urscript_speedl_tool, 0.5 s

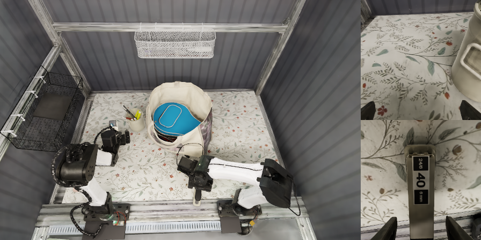R 98 917 257, 2 100 -1, 99 -2 -16, 58. L -344 919 556, -13 45 88, 99 7 11, 94. Camera 970, 1 82 57, 100 -1 0

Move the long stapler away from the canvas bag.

speedl(in_tool([-0.001, 0.000, 0.019, 0.00, 0.00, 0.00]), a=5) # right
rq_move(255) # right
speedl(in_tool([0.000, 0.000, 0.000, 0.00, 0.00, 0.00]), a=5) # left
rq_move(0) # left
